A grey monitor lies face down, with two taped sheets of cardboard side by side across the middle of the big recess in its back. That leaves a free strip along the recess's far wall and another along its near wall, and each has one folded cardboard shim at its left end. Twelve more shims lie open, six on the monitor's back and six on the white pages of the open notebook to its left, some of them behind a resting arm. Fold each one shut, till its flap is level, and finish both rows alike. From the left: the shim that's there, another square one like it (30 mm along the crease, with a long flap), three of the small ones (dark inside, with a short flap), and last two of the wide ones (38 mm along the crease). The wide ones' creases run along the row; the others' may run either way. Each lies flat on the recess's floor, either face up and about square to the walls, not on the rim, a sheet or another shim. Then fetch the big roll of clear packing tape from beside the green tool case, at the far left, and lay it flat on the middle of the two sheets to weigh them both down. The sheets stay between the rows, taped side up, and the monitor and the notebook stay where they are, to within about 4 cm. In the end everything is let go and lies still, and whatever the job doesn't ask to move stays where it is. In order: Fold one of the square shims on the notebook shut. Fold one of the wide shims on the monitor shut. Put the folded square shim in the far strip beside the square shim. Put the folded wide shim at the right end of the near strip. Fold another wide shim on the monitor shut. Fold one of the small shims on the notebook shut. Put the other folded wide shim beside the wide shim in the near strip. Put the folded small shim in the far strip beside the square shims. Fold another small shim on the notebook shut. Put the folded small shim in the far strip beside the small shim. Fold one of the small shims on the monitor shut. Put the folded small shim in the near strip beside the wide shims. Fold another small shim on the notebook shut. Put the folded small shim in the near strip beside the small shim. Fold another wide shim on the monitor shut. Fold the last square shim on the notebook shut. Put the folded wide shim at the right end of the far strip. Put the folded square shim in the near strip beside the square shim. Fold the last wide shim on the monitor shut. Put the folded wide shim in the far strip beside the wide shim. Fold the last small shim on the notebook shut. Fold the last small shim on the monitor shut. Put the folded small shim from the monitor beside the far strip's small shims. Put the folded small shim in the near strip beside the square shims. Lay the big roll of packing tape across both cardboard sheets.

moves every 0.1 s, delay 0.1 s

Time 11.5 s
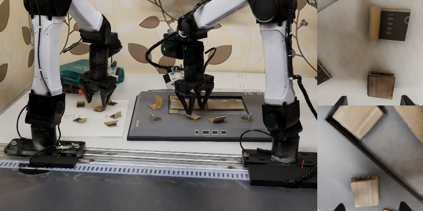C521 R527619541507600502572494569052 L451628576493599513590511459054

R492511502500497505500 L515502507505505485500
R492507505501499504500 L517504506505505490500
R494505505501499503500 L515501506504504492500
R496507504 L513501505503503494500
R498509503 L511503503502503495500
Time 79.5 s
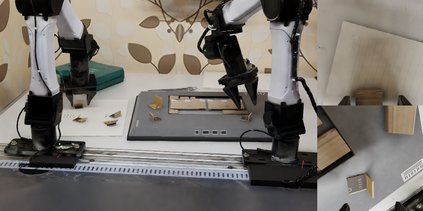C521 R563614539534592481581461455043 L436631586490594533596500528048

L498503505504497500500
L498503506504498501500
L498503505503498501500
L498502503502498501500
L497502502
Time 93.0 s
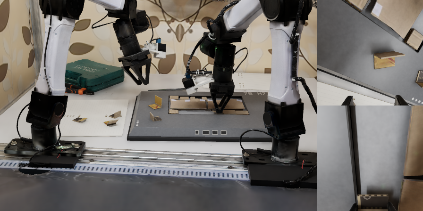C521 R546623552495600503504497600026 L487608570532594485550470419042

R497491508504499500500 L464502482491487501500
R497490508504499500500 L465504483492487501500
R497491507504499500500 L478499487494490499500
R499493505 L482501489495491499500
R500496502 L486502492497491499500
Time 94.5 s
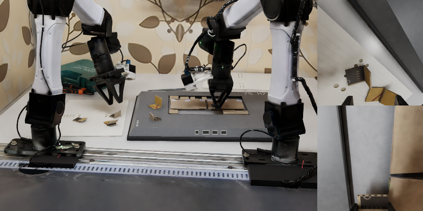C521 R545621555495600507503493600026 L467621563529593477570463440042

L498503498498496500500
L498500498498496500500
L498499499498497500500
L498498498498497500500
L498498498498497499500
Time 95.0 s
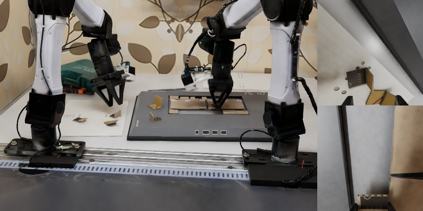C521 R545621555495600507503493600026 L467622563529593477572463441042

L499498498
L499498498
L501498497
L501498497
L501498497
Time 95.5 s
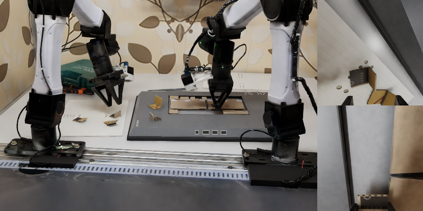C521 R545621555495600507503493600026 L467622563530593477573462443042

L500498497
L500498498
hold
hold
hold
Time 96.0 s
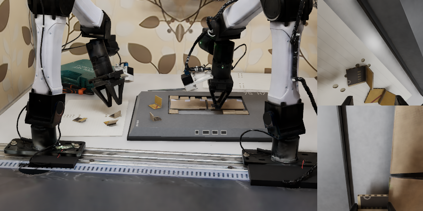C521 R545621555495600507503493600026 L467622562530592475573461444042

hold
hold
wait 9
R500505499498500500500 L500512504502500500500
R499509498496500500500 L500523506503501500500
R499513497495500499500 L500529505
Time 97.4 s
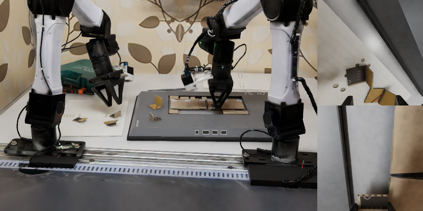C521 R545621555495600507503493600026 L467623563531592476573461444042

R499516496494499499500 L500530505
R500517496494500498500 L500529504500501501500
R500516497494500498500 L499528503
R501513497496500498500 L499522502
R503511498497500497500 L499516501
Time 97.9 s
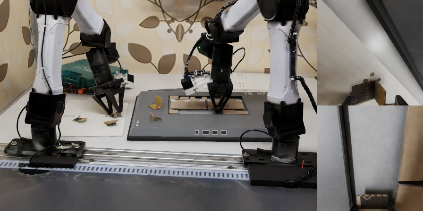C521 R545624554497600503503497600026 L467630563531592477573461443042

R502508499498500498500 L499513501
R502507499 L499513501
R502507499 L497514502
R502507499 L494515503499501501500
R502507499 L492516504498501502487
R502507499 L489516505499501502487
R502506499 L492514504499502503473
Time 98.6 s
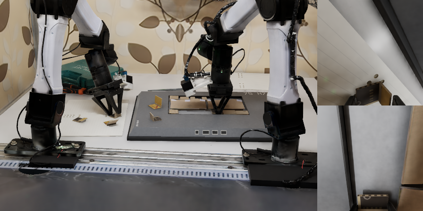C521 R545625553498600501503499600026 L466630564533592477573460445034

R502504500 L495511501499503503480
R501502501 L497507501500503503488
L497503501500502503500
L496490502500502503500
L494477503500502503500
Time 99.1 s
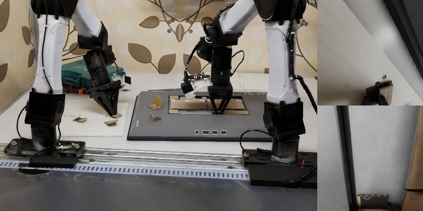C521 R546626553499600500503500600026 L465631564533592476573460445010

L494478503500502503500
L493482503503497509500
L492488502506493515500
L495493499508488520539
L500496497509486522539
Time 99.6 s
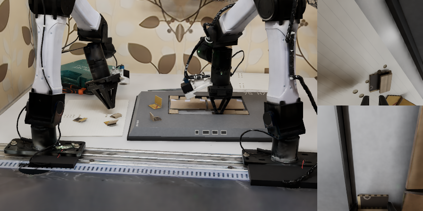C521 R546626553499600500503500600026 L464626566527594481578467446018

L501500496511483523522
L500502499513481523500
L499502502515479523500
L500501504517479522500
L498500506515460516500
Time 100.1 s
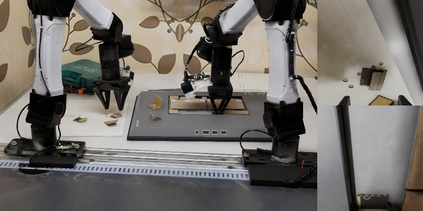C521 R546626553499600500503500600026 L467626562504600494590494458048

L495499507513441509500
L494497508511426504500
L494496509511419501500
L496496507510417500500
L497497507510415499500
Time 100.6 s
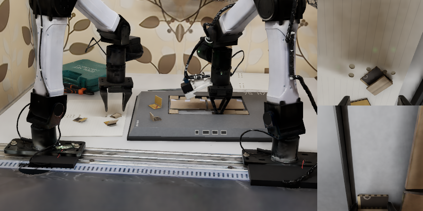C521 R546626553499600500503500600026 L467627562495600501597504526048

L497502507509438500500
L497507507507461501500
L496510506506480502500
L496509504504489502500
L495509504503494503500
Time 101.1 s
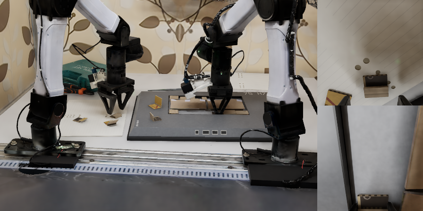C521 R546626553499600500503500600026 L467628563496600504565499576048

L496510504502497503500
L495511503502498504500
L495513501501499504500
L495514500501499505500
L495512500501499505500
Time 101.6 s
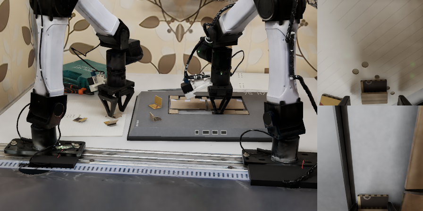C521 R546626553499600500503500600026 L468630564497600505562498578048

L495509501501499505500
L495506501501500504500
L495505501501500504500
L495505500500500505500
L495505500500500505500
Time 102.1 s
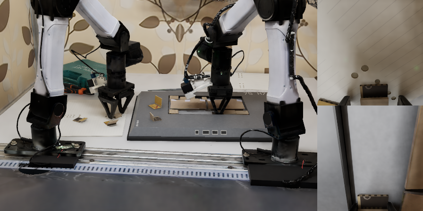C521 R546626553499600500503500600026 L468632564497600506562498579048

L496505500500500504500
L497502500
L497501501
L497501501
L497501500
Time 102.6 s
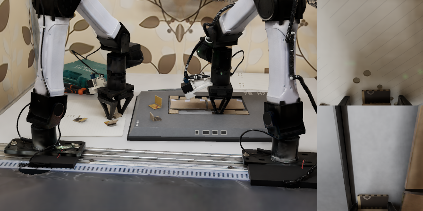C521 R546626553499600500503500600026 L467632564494600506561499579048

hold
hold
hold
hold
hold
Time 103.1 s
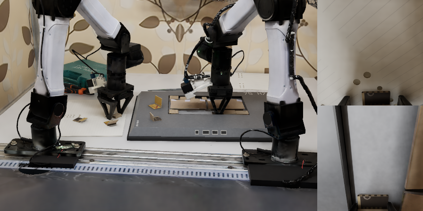C521 R546626553499600500503500600026 L466632564493600506561499579048

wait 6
R500500500500500500504 L500500499499500500476
L500499499499500500476
R499493501502500501500 L500499498499500500486
R499487502504500502500 L500499498
R498476505508500504500 L500494498
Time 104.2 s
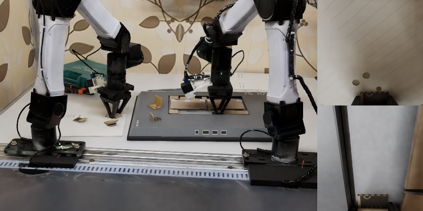C521 R546626553499600500503500600029 L466632565493600507561499579026

R497465507512500506500 L500488498
R503455506511508508500 L503475498498509500500
R511453503508516510500 L507462498498517499500
R523461498502523511515 L518453501499524497500
R531468495499527512515 L527449502501529495500
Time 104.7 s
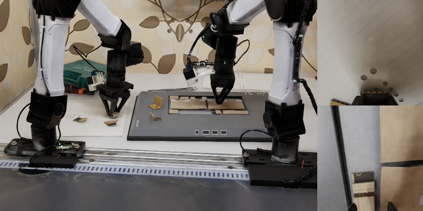C521 R547616556493599512510489599032 L466629564491599503566504575026

R534476491496527512508 L534452499500531494500
R534481488496526513500 L537457496499531494500
R534487486495526514500 L540462494498531495500
R534490484494526514500 L543467494498531495500
R533494485493525514500 L544474493498531495500
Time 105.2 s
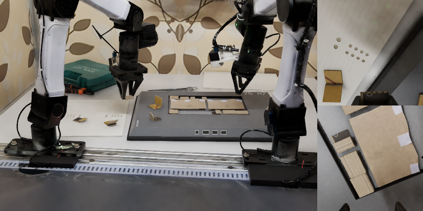C521 R564608556485598515545493589044 L478616563495600507589501546026

R531496485493524515500 L544479493497530496500
R530499486493524515500 L545481493498530495500
R529501486493524515500 L547481495498530495500
R525508487493524516500 L547482494499530494500
R521515487492524516500 L548483495499530494500
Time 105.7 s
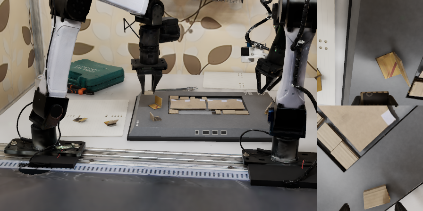C521 R581608554477596516572506569044 L495611561498600505599502512026

R509514489487534516500 L548485494499531494500
R499507493484545515500 L549486494499531494500
R493500497482554513500 L549488494500531494500
R492498497480560513500 L549489494500531494500
R492498496478564513500 L548492494500531494500
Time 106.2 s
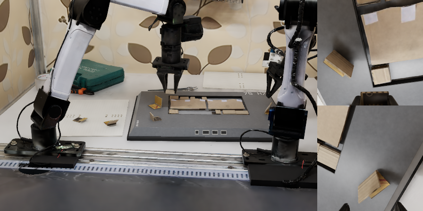C521 R586612551470594514593525527044 L512610558501600505597500476026

R493498496477566513500 L549493494500531494500
R494499496483549510500 L548496494500531494500
R494499495489531508500 L545497494500530494500
R494499495494517505500 L534495494500523494500
R494499495497509504500 L527498495500521494500
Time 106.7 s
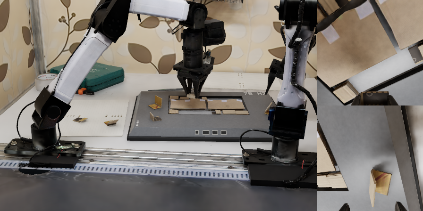C521 R585612552469594514588534467044 L528614556504600504583499444026

R494499495498506503500 L523499496500519494500
R494499495499504503500 L524501498500518493500
R495498496500502502500 L525500498501516492500
R497496498 L523496499501512491500
R498496500 L522491500502530492500
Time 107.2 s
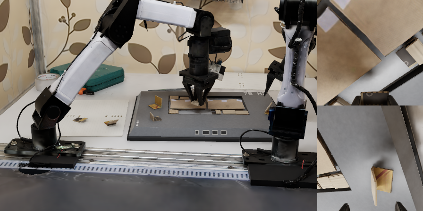C521 R584613551467594513584535460044 L531619554502600503571500429026

R499497501 L519489500503549494500
L517489500504564495500
L516488500505573496500
L516490499504555494500
L517493499502536494500
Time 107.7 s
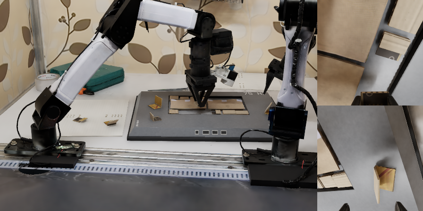C521 R584612551467593515584536460044 L532619555503600503522502402026

L517496499500520493500
L517499498499511493500
L518500498498507493500
L518499498498505493500
L517496497498504492500
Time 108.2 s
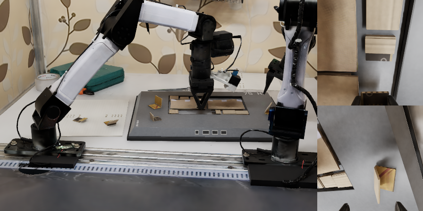C521 R584612551467593515584536460044 L532622555502600503500503400026

L517492498499503492500
L518488498499503491500
L516488498499503492500
L516488498499503492500
L516488498499502492500
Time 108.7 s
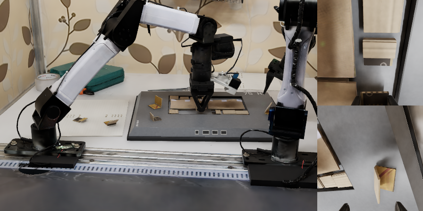C521 R584612551467593515584536460044 L532623554502600502499502400026

L515489499499502492500
L512490500500501493500
L507493500500501496500
L504494500
L501494501
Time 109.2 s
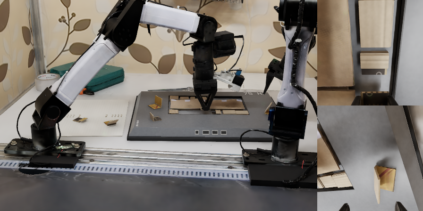C521 R584612551467593515584536460044 L536622554508600500498500400026

L500495500
L499497500
L499497500
L499497500
L499497500
L499497500
L499497501
L499497501
L499497501
L499498501
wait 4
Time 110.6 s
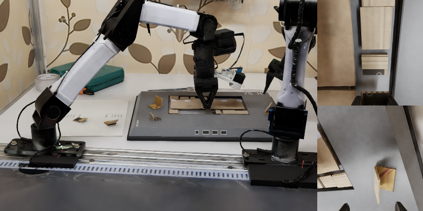C521 R584612551467593515585536460044 L537620554509600501497501400026

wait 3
L499506499499500501500
L499511498498501502500
L499511498
L499514498498501502500
L499517498497501503500
L499519497497501503500
L499521497497501503500
L499524497496501503500
L499524497496500503500
L501525497496501503500
L503525496496501502500
L503525496496501502500
L503524496496500502500
L502524496496500502500
L501524496496500502500
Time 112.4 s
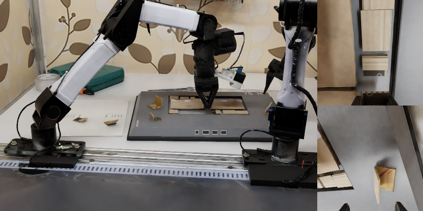C521 R584612551467593515585536460044 L537620554510599501497501400026

L501524496496500503500
L500524496496500503500
L499521497496500503500
L500513498
L500505499
